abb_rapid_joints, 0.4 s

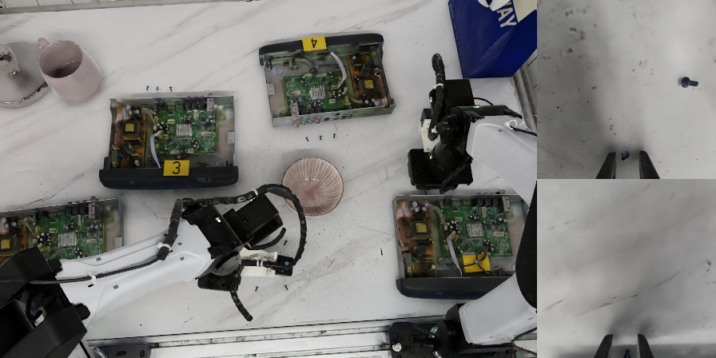R joints -1 101 57 -46 1 2, 287 -314 16, -1 -2 -100, -7 -100 2, 18. L joints -57 101 56 -46 -1 43, 156 70 16, 0 2 -100, -98 18 0, 18. Camera 39 -1 833, 32 -2 -95, -7 -100 0
T_ROB_R: MoveAbsJ [-1.1,101.0,57.0,-46.5,0.7,2.5], vmax, fine, tool0;
T_ROB_R: g_MoveTo 17.6;
T_ROB_L: MoveAbsJ [-57.2,100.7,55.7,-45.9,-1.2,43.2], vmax, fine, tool0;
T_ROB_L: g_MoveTo 17.6;

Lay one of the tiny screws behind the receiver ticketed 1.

T_ROB_R: MoveAbsJ [-1.2,101.0,57.0,-46.4,0.7,2.5], vmax, fine, tool0;
T_ROB_R: g_MoveTo 18.1;
T_ROB_L: MoveAbsJ [-57.3,100.9,55.3,-44.6,-1.1,42.7], vmax, fine, tool0;
T_ROB_L: g_MoveTo 18.4;
